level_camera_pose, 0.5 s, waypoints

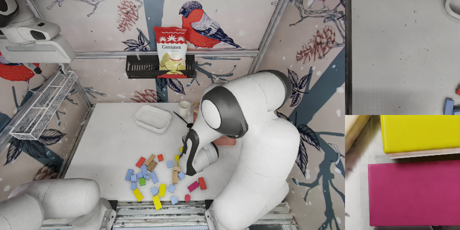R 107 856 392, 0 100 -1, -35 1 94, 29. L -415 303 456, 0 100 -3, 100 0 -1, 77. Camera 881, 0 76 65, 100 0 0
R527714348500600499465501594029 L396576364500600497600500499077

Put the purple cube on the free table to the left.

R527705348500600499465501594025
